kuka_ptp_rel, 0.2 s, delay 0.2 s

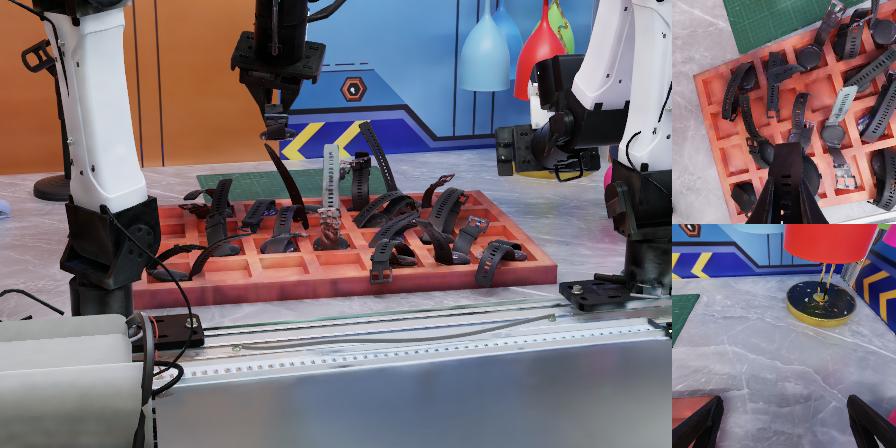R joints 4 89 19 46 11 3, 374 -317 82, 91 -15 -40, -14 -99 4, 96. L joints -54 84 77 -64 -20 -29, 232 85 195, 45 -2 -89, -33 -93 -15, 19. Camera -1071 299 471, 93 -21 -30, -22 -98 0

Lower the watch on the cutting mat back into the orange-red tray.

L: PTP_REL {A1 -3.70, A2 -1.09, A3 -5.53, A4 2.03, A5 -1.11, A6 -4.88}
L: GRIP(14.7)
